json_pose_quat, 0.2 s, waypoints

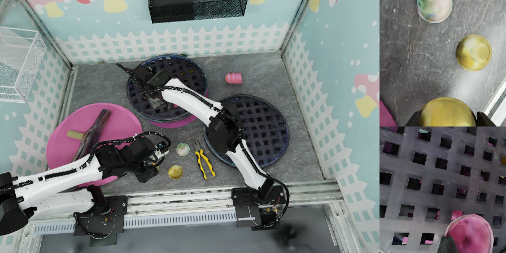R 399 40 150, 52 -4 -85, 40 -87 28, 1. L 119 97 84, 19 -31 -93, -86 -51 -1, 55. Camera -139 -50 899, 46 -1 -89, -6 -100 -2
{"right": {"position": [0.399, 0.040, 0.150], "rotation": [0.086, 0.933, 0.236, 0.258], "gripper": 0.001}, "left": {"position": [0.119, 0.097, 0.084], "rotation": [0.089, 0.854, -0.486, 0.161], "gripper": 0.055}}

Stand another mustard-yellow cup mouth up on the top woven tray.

{"right": {"position": [0.400, 0.042, 0.139], "rotation": [0.087, 0.934, 0.233, 0.257], "gripper": 0.000}, "left": {"position": [0.119, 0.096, 0.083], "rotation": [0.088, 0.854, -0.487, 0.162], "gripper": 0.045}}
